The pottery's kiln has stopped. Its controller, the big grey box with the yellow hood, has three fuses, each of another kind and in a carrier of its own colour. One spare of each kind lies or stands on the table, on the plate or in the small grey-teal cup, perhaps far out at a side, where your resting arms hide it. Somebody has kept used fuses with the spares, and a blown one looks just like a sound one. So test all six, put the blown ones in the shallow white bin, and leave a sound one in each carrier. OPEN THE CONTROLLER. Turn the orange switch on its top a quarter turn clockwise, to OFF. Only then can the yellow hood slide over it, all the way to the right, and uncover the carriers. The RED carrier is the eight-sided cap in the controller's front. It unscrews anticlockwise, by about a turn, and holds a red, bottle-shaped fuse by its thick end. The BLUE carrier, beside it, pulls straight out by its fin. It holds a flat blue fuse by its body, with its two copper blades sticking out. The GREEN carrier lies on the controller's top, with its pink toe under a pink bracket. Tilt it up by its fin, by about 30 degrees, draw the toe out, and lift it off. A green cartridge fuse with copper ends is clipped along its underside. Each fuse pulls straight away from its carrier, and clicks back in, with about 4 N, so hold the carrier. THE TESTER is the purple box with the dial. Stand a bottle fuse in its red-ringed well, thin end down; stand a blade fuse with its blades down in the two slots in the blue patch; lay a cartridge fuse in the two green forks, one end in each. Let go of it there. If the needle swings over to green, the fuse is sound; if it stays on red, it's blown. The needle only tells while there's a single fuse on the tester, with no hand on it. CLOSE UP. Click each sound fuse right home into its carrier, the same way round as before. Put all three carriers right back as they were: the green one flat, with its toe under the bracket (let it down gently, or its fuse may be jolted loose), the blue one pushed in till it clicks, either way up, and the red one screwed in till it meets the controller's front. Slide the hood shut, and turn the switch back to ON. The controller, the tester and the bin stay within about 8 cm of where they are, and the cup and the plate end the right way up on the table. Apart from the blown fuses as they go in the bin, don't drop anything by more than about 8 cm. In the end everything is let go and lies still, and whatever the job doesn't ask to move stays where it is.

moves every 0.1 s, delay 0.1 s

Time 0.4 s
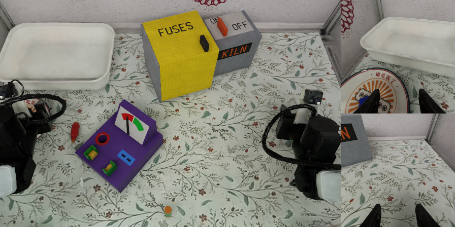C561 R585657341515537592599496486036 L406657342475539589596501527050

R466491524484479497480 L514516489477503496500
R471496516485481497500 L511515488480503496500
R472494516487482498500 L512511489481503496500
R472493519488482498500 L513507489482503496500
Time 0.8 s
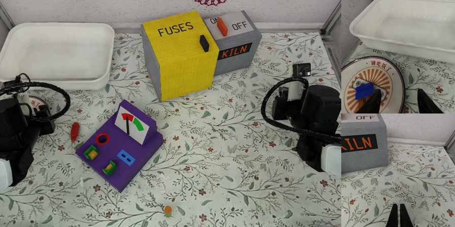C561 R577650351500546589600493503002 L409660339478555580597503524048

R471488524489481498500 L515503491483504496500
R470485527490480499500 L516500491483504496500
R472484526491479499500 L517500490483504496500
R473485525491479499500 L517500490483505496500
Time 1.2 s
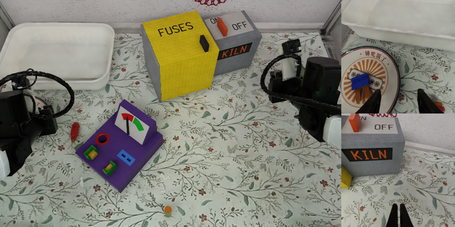C561 R571644361487552584598491520002 L412661337482568571598504520048

R473486524491479500500 L518501490482505496500
R474486525491478501500 L518503490481505496500
R475487523492479501500 L519506490481505496500
R474489523492478502500 L520510488479505496500
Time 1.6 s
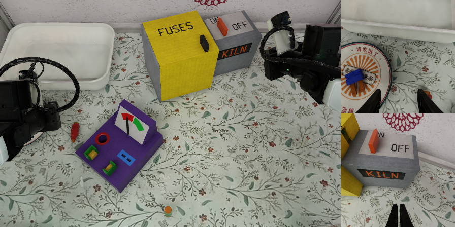C561 R564636373472556578592492538002 L417659337487577562599505515048

R474490523492477502500 L520511487478505496500
R477494518493479502500 L517509488481504496500
R478498516494480503500 L517510488481504496500
R479502513494481503500 L516511488481504497500
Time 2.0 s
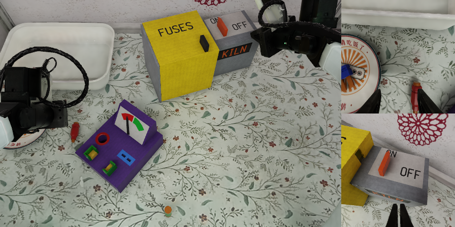C561 R558631384458558570583494556002 L422661336492587549599504509048

R480502515495482503500 L516510490481504497500
R485503508496487503500 L512507490486503497500
R487504504497489503500 L510507490486502497500
R488503503498490503500 L510508491487502498500
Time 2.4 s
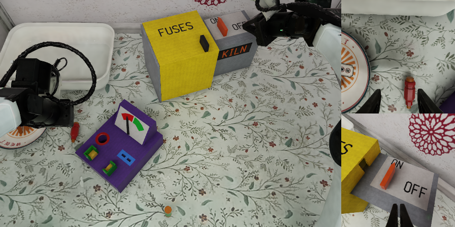C561 R553630391448559562575496566002 L425664335495593536600503505048

R489500508499491503500 L511509495487503498500
R489501507499492503500 L510508494488503498500
R490502504499493502500 L508506493489502498500
R492503500498495502500 L507505494490502498500
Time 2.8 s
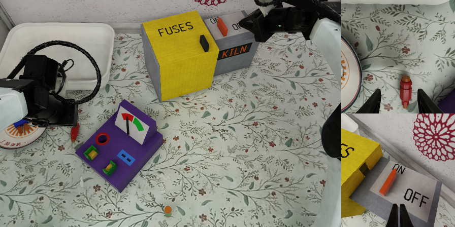C561 R551630394444558559571496571002 L427667335497596528600503503048

R494502498498496502500 L508505496491502498500
R495502498498497502500 L508506497491502498500
R496502498499497502500 L508506496491502499500
R495501499499497502500 L506503495493502499500
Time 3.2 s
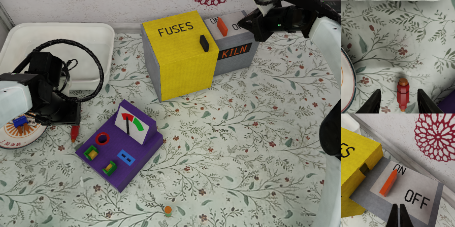C561 R551630394443558558570496572002 L428668336498597523600502502048

R496502499499497502500 L505501494494501499500
R496502499499498502500 L503499494495501499500
R498502499 L503499495496501499500
R498500499 L503499495496501499500
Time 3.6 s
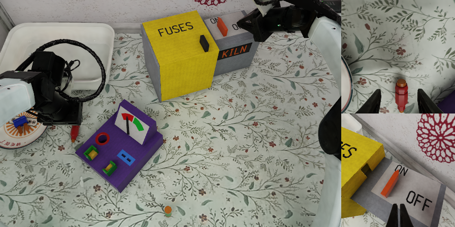C561 R550631394441558557568497573002 L429669336498598521600502501048

L503499495496501499500
L503500495497501499500
L502500496
L501500497
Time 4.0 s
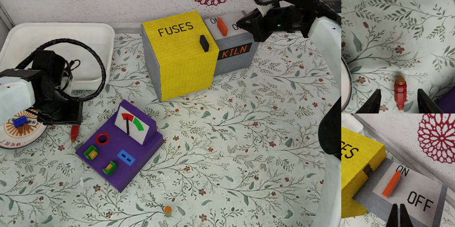C561 R550631394441558556568498573002 L429669335499598519600501501048

hold
hold
hold
hold
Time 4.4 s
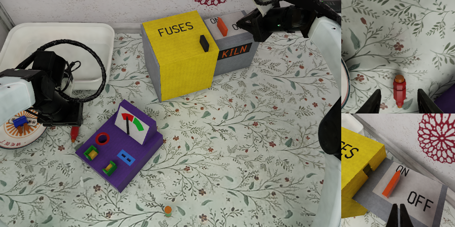C561 R550631394441558556568498573002 L430669334499599517600501500048

hold
R498507502 L500505501500499501500
R496512504 L500510500
R493519507 L500517500
R489526509499500500500 L499522500
R484524506 L498523499500498501487
R483518503 L498522500500498501487
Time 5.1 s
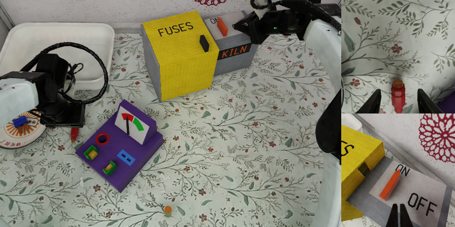C561 R548635395440558555567499574002 L430672334500599517600501500045

R483508499 L498514500501498501493
R485501498 L498509500
R486497499 L498506498
R484493498503501500500 L498505497
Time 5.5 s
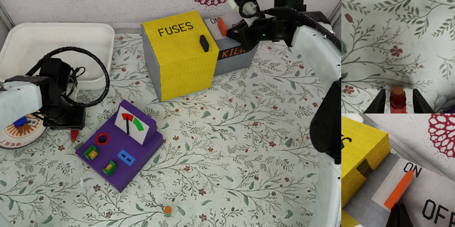C561 R544641395440559554567500574002 L430676335500599517600501500036

R481492498 L498506496
R477492498 L498506496
R477492499 L498505497499498500464
R478492501 L499503498500499500464
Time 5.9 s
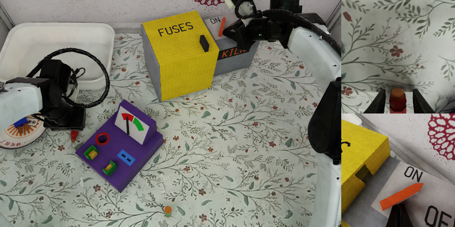C561 R541641396441558555568499574002 L430677334499599517600500500028

R483492502 L499501499500499500480
R488493503 L499501499500499500480
R494488500 L499493499500500501480
R499484498 L499485499
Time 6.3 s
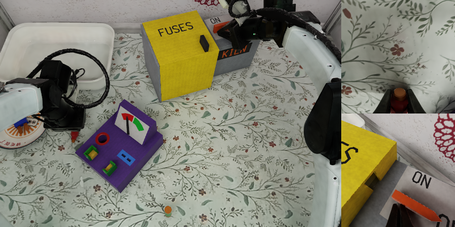C561 R538640395440559554567500574002 L430677334499599517600500501021

R506471492 L498475498500504501490
R513459485 L497465499500508502490
R518448479503501500538 L496463500501513502490
R522436476504501500538 L495464502502517503490
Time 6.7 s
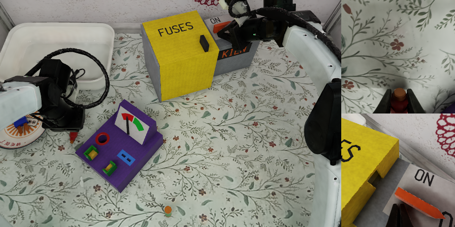C561 R538639394440561552567502574011 L430674333499599514600501498021

R523437477505500500520 L495472499502518503490
R521445477504499500500 L493477496500522503490
R518452478504499500500 L490477495500525502490
R511464482503499500500 L488476494500527502490
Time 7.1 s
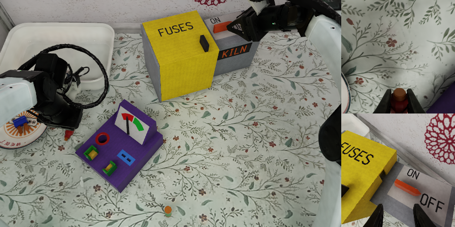C561 R545626389441560554568501573039 L429670332499599514598504481021

R506470486503499500500 L487475494501528501490
R502474491504499500500 L489476493501530500490
R501476493505499500500 L490478492501531499490
R501476494505499500500 L490480491501531499490
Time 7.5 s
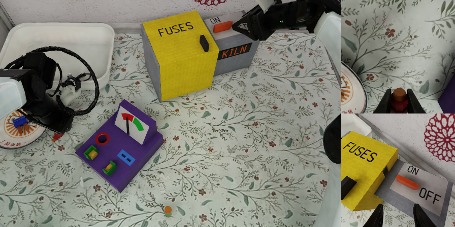C561 R547623386441561553568502573039 L424668330499599512590506457021

R502476494505499500500 L489482489501531498490
R501478495505499500500 L489484486501531497490
R502482497504500500500 L489487483500531497490
R501490499 L489490480499532497490
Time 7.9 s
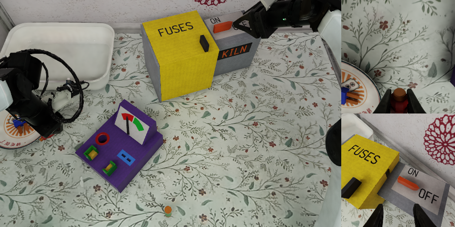C561 R547619385440559555568500574039 L419665328502599511576506435021

L490493479499532496490
R501505501 L490494478500532496490
R501506501 L491495477500532495490
R501506501 L491496477501532495490
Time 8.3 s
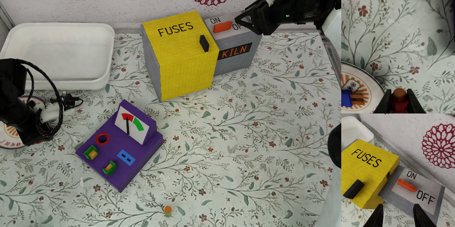C561 R547616385440557556567498574039 L414666323505600508555504417021

R500506501 L491497477501532494490
R500506501 L491499476501532494490
R500506501 L492499476502532494490
R500506501 L493501476502531494490
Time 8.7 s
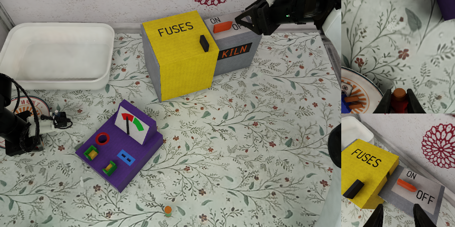C561 R547616385440557556568498574039 L408669317509599505530502405021

R500505501 L494502478502528494490
R500505501 L497499485503521495490
R500505501 L499501490503515495490
R500505501 L501502494503510496490
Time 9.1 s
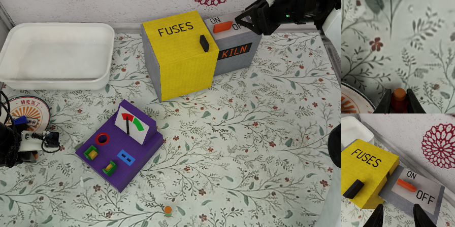C561 R547616385440557556568498574039 L405672311512599501508500400021

R500505501 L501503496503507496490
R500505501 L501503497503505496490
R500505501 L501502498502503496490
R500505501 L502503499502502496490
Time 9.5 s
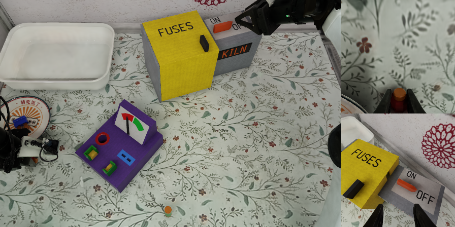C561 R547616385440558556568498574039 L404675310513599501502501400021

R500505501 L503504499501502496490
R500504501 L504506498500501495490
R500503501 L504504498500501495490
L504502498500501495490
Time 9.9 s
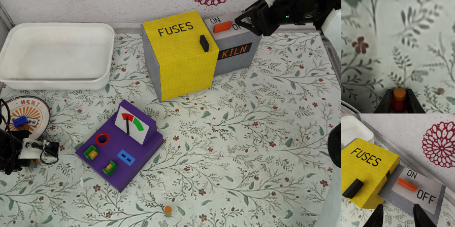C561 R547617385440558556568499574039 L404677310512599502500502400021

L504501498500501496490
L504501498500501496490
L504501498500501496490
L504501498500501496490
L504501498500500496490
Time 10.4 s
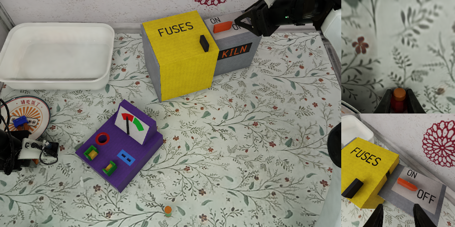C561 R547617385440558555568499574039 L404677310513599502500502400021

L504501498499500497490
L504501498
L504501498
L504501498
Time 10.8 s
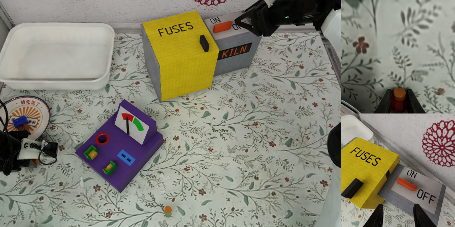C561 R547617385441558556568499574039 L404677310514599503500503400021

L504501498
L503501498
L503501498
L503501498
L503501498
L503501498
L503501498
L504501498
L503501498
L503501498
L503501498499500498527
L503501498499500498527
L503500498499500498523
L500498498
L499494497
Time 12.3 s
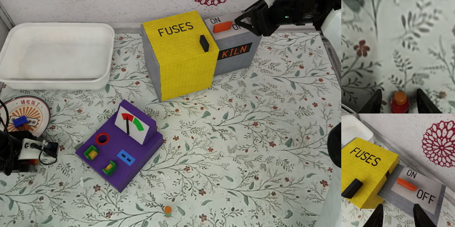C561 R547617385441558556568499574039 L405677310517599503500503400046

L498489497
L497483497
L494477500
L491473504
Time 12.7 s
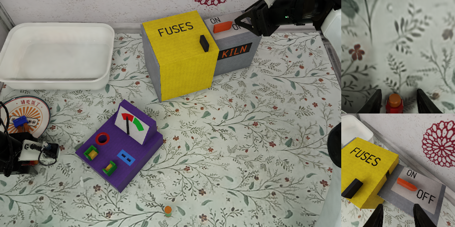C561 R547617385441558556568499574039 L406677308519598500500500400046

L491471505502500503500
L493475504501496505500
L496480503500492506500
L497483503498485509500
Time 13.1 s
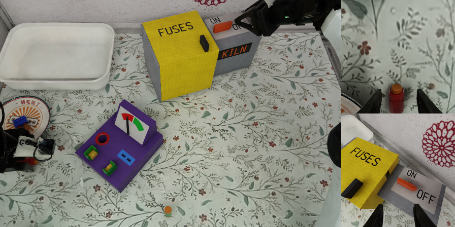C561 R547617385441558556568499574039 L405673309519598499501499400046

L496484504496480512500
L495484505496477515500
L493483506496475516500
L492483506497473517500
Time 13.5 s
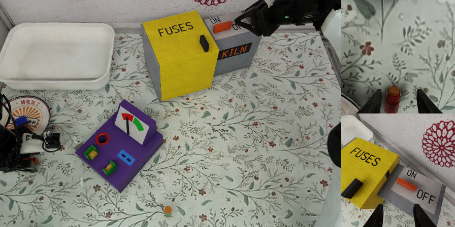C561 R547617385441558556568499574039 L407672308515599495517492402046

L492482507498472518500
L492481507499471518500
L492481507500471518500
L492480508501471518500
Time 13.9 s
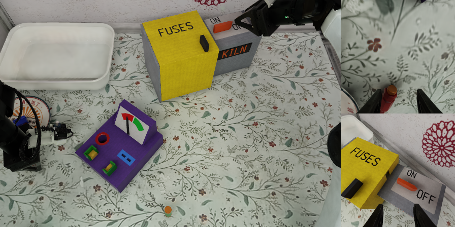C561 R547617385441558556568499574039 L409671308506599491541489409046

L492480508502471518500
L492480508503471518500
L492481507504470518500
L492481507505470517500
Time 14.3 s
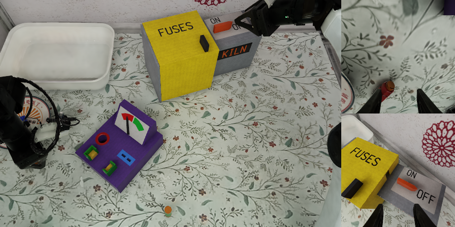C561 R547617385441558556568499574039 L410669307497599488563493423046

L492480508506471517500
L492480509507471517500
L492480509508471517500
L493481508509471517500
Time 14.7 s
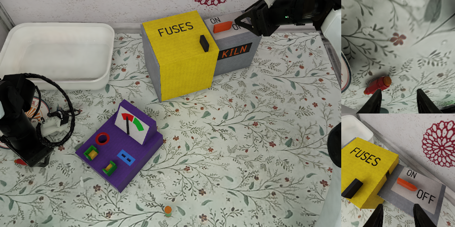C561 R547617385441558556568499574039 L412667307490599486582500442046

L492481508509471517500
L492480508510471516500
L492480509511471516500
L492480509511471516500
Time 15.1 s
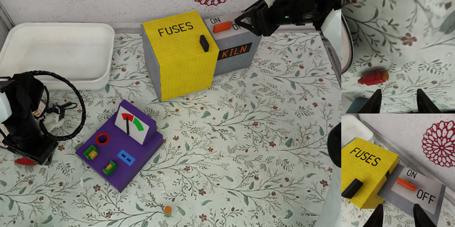C561 R547617385441558556568499574039 L413667306485598484593509465046

L492481509512471517500
L491481509512471517500
L491482508513471517500
L490482508513472517500
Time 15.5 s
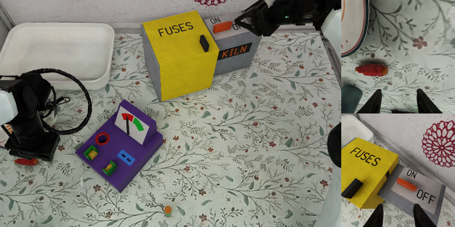C561 R547617385441558556568499574039 L415666306480597484598519491046

L490483508514472517500
L490484508514472517500
L490484507514472517500
L490485506515472517500
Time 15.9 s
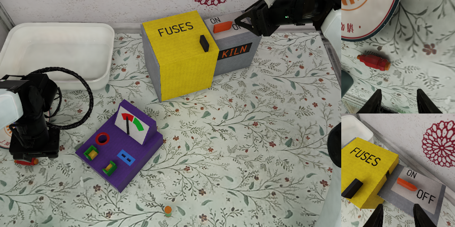C561 R547617385441558556568499574039 L416665305475595484594528518046

L489486506515473517500
L489487505515473517500
L488488504515473517500
L488490503515474518500
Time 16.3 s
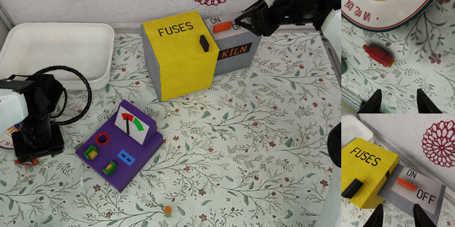C561 R547617385441558556568499574039 L417665306470594485583533544046

L488491503516474518500
L488491504517474518500
L487492506518475518500
L487492508520475518500
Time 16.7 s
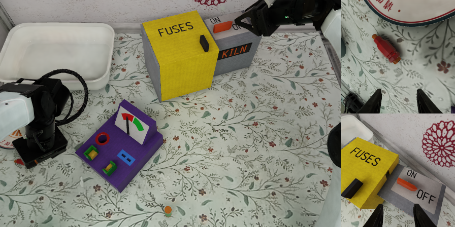C561 R547617385441558556568499574039 L417666304465592484566537565046

L487492509520476519500
L487492510521476519500
L487493511522477519500
L487494510522477519500
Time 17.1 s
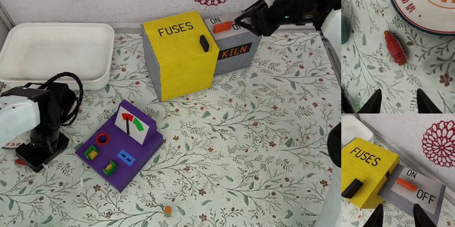C561 R547617385441558556568499574039 L417668304459590486545533583046

L487495510522477519500
L487495511523478519500
L487495511524479519500
L487494511524481519500
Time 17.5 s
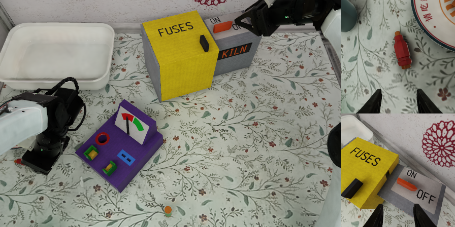C561 R547617385441558556568499574039 L417670304452587489523525594046

L487493511523483519500
L487492512521486517500
L488492512519489516500
L488490512515494513500
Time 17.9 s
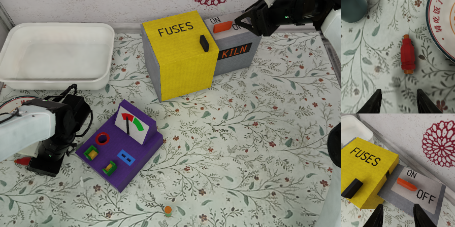C561 R547617385441558556568499574039 L416672305445583492504512599046

L490489511511497511500
L490488510509499510500
L491487510507500509500
L491487509507501509500
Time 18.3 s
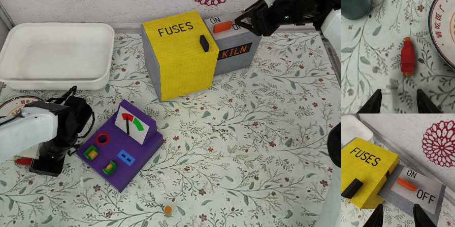C561 R547617385441558556568499574039 L416673305443582494499506600046

L491487509506501509500
L492488508505501508500
L493490507504501506500
L495492506503501504500
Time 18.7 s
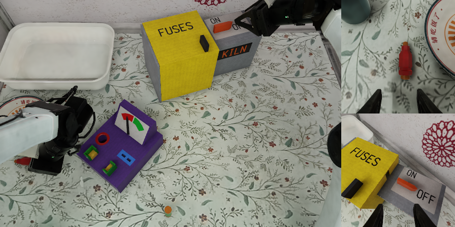C561 R547617385441558556568499574039 L415672306439579496499504600046

L497493505503501503500
L499495504
L501496503
L501498503
